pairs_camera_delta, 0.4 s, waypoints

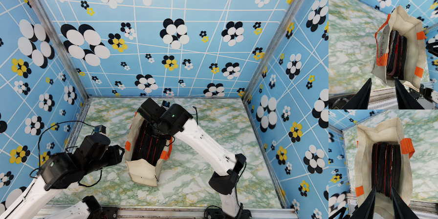R -35 92 718, -21 23 95, 95 29 13, 33. L -188 171 673, 29 2 96, 93 -26 -28, 46. Camera 914, -1 -63 -78

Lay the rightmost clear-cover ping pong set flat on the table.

R: position x=+13 y=+37 z=+49 rotation rx=-1.4 ry=+9.2 rz=-7.7 grip=-1 | L: position x=+16 y=-2 z=+42 grip=-1
